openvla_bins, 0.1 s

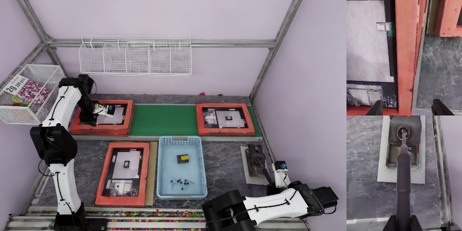R 398 285 728, 10 7 99, 99 -3 -10, 13. L -386 20 903, -1 57 82, 1 82 -57, 57. Camera 873, 1 -63 -78

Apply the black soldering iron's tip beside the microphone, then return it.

128 127 128 128 128 128 0 128 128 128 128 128 128 155
